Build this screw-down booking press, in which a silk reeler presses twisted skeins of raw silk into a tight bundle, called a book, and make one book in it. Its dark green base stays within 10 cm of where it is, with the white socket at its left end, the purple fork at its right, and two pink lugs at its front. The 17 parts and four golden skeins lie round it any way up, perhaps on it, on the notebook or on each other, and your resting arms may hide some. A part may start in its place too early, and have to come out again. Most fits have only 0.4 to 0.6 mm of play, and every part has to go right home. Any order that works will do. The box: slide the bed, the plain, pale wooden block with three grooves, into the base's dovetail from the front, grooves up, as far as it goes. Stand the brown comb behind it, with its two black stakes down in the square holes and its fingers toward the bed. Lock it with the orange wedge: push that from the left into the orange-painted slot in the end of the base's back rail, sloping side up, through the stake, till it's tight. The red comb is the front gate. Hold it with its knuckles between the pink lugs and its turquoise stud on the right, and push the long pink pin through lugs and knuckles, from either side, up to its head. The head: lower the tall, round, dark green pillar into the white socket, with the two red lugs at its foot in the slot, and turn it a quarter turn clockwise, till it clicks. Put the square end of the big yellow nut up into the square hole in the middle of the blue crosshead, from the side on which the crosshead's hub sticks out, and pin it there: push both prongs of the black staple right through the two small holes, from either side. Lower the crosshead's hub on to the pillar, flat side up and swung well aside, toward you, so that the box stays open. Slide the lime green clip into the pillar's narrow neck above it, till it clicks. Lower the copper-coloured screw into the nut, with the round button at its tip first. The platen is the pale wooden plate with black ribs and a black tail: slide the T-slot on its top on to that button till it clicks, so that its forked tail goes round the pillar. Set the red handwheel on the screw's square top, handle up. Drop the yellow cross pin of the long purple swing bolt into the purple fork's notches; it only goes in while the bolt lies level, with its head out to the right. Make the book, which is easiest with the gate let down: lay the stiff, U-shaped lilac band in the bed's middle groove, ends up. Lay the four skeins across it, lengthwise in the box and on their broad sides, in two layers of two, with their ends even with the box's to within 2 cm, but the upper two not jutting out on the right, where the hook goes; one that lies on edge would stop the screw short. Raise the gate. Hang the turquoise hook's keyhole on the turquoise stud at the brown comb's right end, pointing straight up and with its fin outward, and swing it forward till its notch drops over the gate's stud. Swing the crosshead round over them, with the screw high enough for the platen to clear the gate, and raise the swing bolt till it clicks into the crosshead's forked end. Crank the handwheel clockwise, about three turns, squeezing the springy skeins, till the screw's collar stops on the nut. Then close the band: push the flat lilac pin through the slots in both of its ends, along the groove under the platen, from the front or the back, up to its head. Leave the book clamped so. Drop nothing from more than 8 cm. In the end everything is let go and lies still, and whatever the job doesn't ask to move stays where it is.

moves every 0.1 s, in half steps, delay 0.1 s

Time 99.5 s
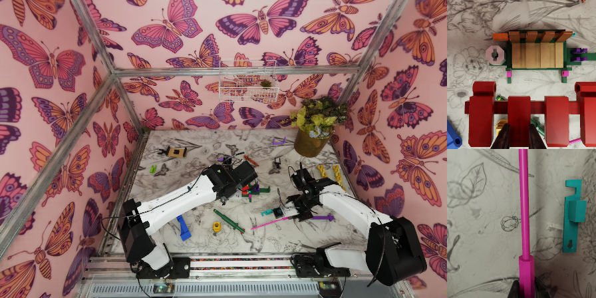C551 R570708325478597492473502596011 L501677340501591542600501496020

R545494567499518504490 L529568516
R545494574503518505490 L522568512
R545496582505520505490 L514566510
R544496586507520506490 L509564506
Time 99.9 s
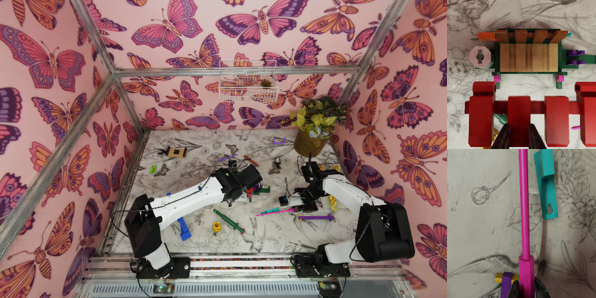C551 R578709333477597491486506599011 L505684342502591542600500497020

R543496583507518506490 L503560505
R537504580507518506490 L501548502
R530510570507514506490 L501538502
R517510554507510506490 L500530502
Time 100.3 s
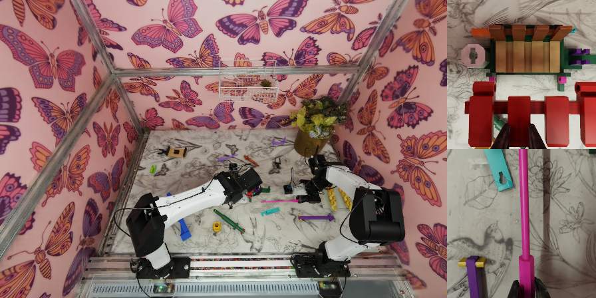C551 R585710344476597493498506600011 L506689342502590543600499497020

R496510538507506506490 L498530501499498506490
R480508528507502504490 L496530501498498508490
R473508524507502506490 L494530500498498508490
R477508517505502505490 L494526499496498507490
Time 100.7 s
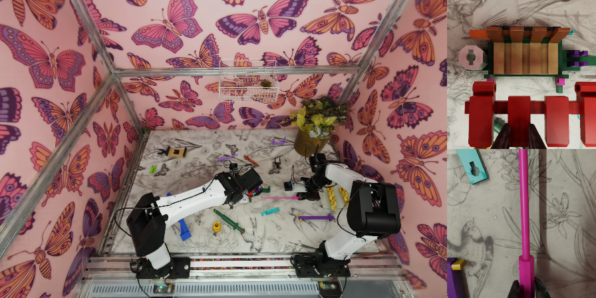C551 R586713348476597496501505600011 L507690343502590543600499497020

R479506511503502505490 L494516499
R478504507500504506490 L498506500
R474502506500502506490
R474502506500502506490
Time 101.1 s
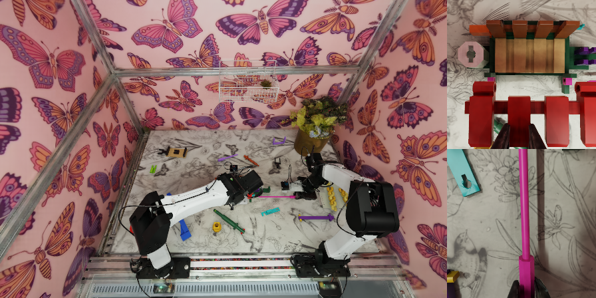C551 R583714349476597497501503600011 L506693343499591542600502498020

R474502504500502506490
R476502504500502506490
R483500504500502506490
R487500503
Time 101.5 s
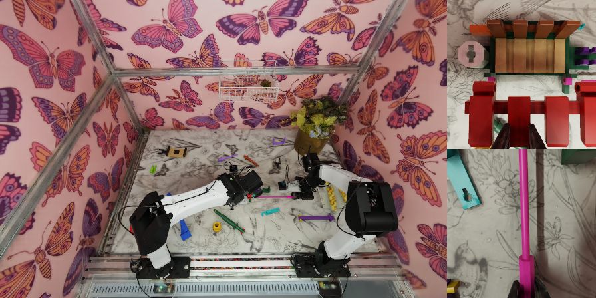C551 R581714349476597497501503600011 L506693343499591542600502498020

R491500504
R491500504
R491498504
R491498504
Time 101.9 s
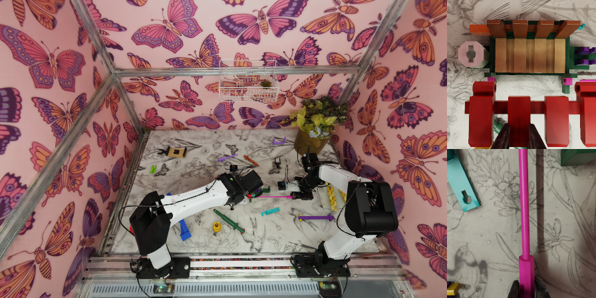C551 R581714349476597497502503600011 L506693343499591542600502498020

R493498502
R495500503
R498500501
hold
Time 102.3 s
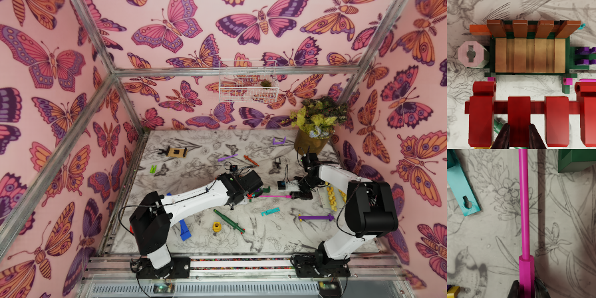C551 R580714349474597498502503600011 L506693343499591542600502498020

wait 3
R495502503
R489502503502498499490
R486502505
R487500503
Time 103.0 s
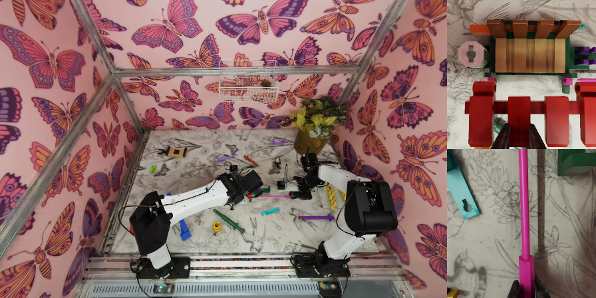C551 R579714350473596498501503600011 L506693343499591542600502498020

R489500501
R494500500
hold
hold
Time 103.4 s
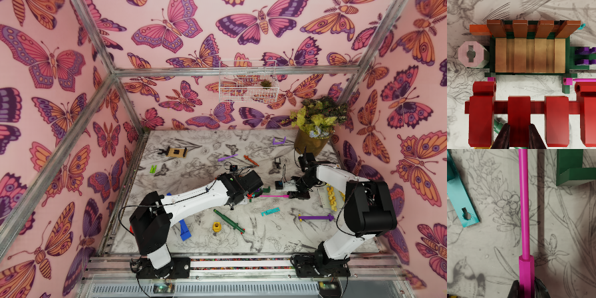C551 R577714350473596498501502600011 L506693343499591542600502498020

hold
hold
hold
hold
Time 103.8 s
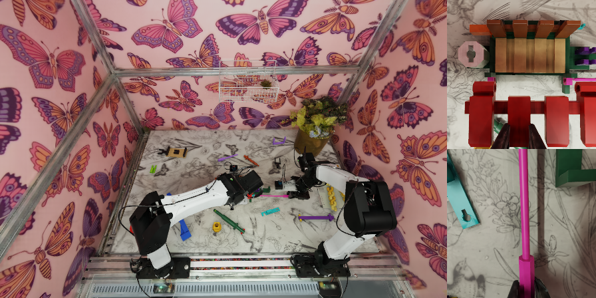C551 R576714350473596498501502600011 L506693343499591542600502498020

hold
R500500500500498500490
R496500499
R494500500
R492498500
R489498501
R489498501
R491500502
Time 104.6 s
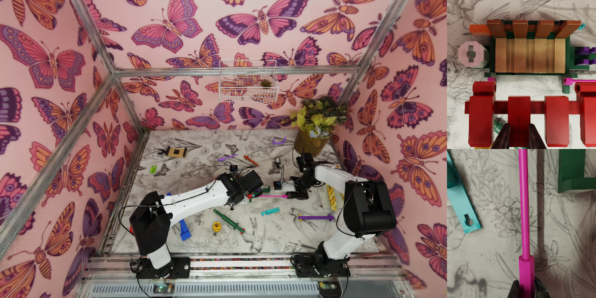C551 R575714350473596498500502600011 L506693343499591542600502498020

R496500501
hold
hold
L500514500
L500526500
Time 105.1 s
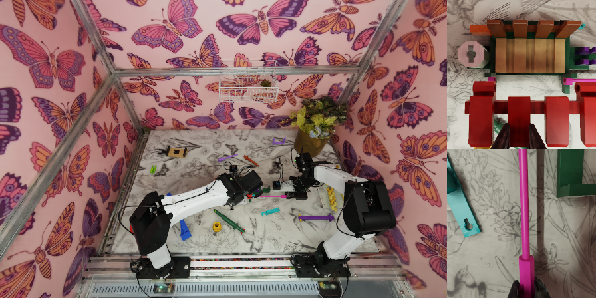C551 R574714350473596498500502600011 L506693342499591542600502498020

L500538500502500500490
L504536501
L507530504
L509520506505500495490
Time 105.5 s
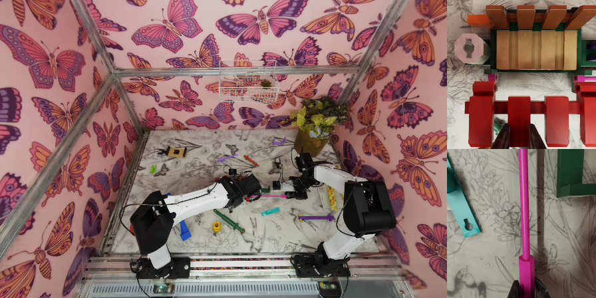C551 R574714350473596498500502600011 L505699342498591541600504498020

L511514507505500495490
L509514506505498497490
L507514504
L505518503
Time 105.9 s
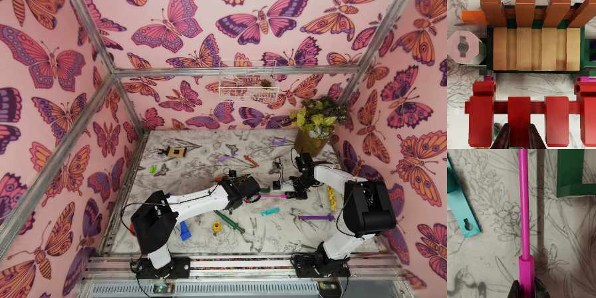C551 R574714350473596498500502600011 L505702342498591542600503498020

L506516501
L506510501
L508504502
L506500501
